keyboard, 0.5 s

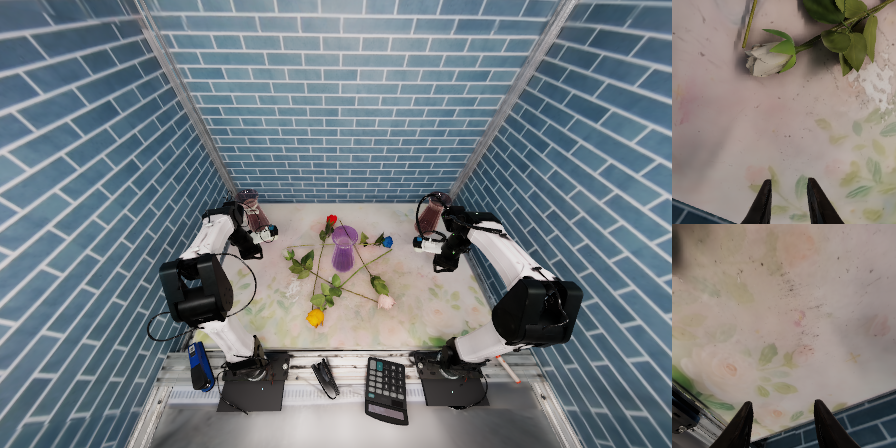R 380 652 350, 0 100 0, 49 0 87, 43. L -296 674 405, 19 98 9, 51 -2 -86, 26. Camera 803, 1 77 64, 100 -1 0

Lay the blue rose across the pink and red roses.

L> r1 w1
